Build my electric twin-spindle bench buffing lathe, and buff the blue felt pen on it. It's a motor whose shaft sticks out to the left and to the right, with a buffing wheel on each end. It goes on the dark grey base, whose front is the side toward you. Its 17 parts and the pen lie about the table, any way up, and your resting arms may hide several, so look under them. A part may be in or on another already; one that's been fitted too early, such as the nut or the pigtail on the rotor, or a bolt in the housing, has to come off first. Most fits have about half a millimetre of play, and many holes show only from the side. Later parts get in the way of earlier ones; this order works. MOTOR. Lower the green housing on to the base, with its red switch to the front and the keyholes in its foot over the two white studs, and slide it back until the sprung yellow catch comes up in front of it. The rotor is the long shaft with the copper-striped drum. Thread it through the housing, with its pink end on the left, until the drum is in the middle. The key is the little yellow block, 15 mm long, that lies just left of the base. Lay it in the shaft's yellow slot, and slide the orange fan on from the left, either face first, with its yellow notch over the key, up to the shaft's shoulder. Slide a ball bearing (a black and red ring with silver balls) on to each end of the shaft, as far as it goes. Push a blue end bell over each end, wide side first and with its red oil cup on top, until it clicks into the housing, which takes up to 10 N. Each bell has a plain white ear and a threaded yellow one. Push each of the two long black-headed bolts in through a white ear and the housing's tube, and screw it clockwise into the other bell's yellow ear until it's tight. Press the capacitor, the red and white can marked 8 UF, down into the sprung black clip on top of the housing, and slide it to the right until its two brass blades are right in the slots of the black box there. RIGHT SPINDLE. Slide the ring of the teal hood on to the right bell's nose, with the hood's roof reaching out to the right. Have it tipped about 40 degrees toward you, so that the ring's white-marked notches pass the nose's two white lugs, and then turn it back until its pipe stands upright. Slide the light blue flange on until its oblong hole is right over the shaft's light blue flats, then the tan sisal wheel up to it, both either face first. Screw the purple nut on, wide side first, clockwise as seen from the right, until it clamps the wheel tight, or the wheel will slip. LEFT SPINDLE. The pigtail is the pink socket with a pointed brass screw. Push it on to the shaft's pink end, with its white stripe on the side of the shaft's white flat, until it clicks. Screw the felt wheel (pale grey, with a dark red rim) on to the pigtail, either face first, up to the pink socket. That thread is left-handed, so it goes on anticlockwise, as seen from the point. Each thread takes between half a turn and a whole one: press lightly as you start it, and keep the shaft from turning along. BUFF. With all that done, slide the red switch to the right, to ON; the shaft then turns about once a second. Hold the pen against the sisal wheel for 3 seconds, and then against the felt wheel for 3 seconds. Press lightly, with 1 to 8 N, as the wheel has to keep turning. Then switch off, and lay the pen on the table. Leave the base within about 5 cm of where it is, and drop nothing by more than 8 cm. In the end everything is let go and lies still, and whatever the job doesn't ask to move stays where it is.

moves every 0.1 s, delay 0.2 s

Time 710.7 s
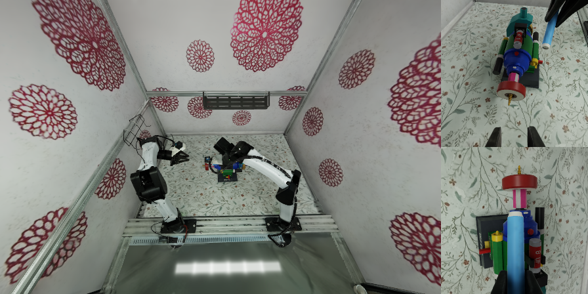C550 R500660353470589533497464593014 L447663361585549517520501402023

R572482485486489514490
R571507486487490514490
R565523491488491515490
R553543493490491514490
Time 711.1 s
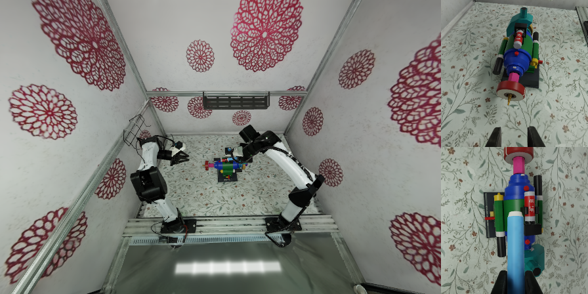C550 R527655355461589522500476597014 L447663361585549517520501402023

R540551499494491515490
R528559499497490514490
R521562501499491514490
R518563502501492513490
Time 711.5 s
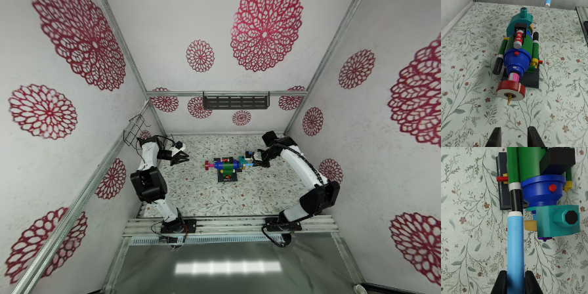C550 R549676353455589508501492600014 L447663361585549517520501402023

R520564505501494513490
R519565506500496512490
R519568506497498511490
R509556502498498509490
